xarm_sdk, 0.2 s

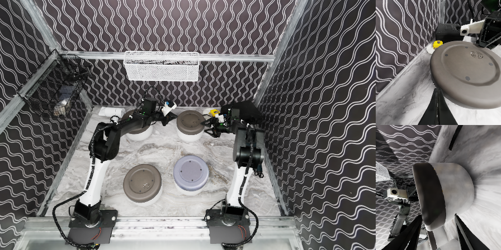R 457 -222 101, 35 83 -44, -19 -39 -90, 60. L 531 -49 109, 35 -84 -42, -92 -38 0, 0. Camera -153 -94 885, 62 -3 -78, -1 -100 3
right.set_servo_cartesian([456.6, -222.4, 101.4, -115.9, 1.1, -23.6])
right.set_gripper_position(544)
left.set_servo_cartesian([530.6, -48.8, 109.2, -179.9, -65.0, -67.7])
left.set_gripper_position(0)

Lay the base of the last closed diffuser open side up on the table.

right.set_servo_cartesian([460.5, -219.7, 109.4, -115.2, -0.7, -23.7])
left.set_servo_cartesian([527.5, -49.8, 102.1, -182.7, -63.9, -64.0])
